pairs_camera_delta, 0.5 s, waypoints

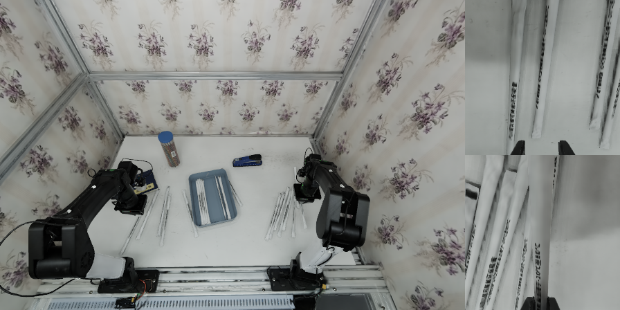R 301 201 885, 0 65 76, 100 4 -3, 7. L -376 230 814, -1 66 75, 100 2 -1, 22. Camera 861, 1 -65 -76

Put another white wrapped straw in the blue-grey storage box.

R: position x=-206 y=-37 z=-6 rotation rx=-0.9 ry=-6.0 rz=-6.9 grip=-1 | L: position x=-32 y=+26 z=+7 rotation rx=+0.6 ry=+5.5 rz=+7.0 grip=-1
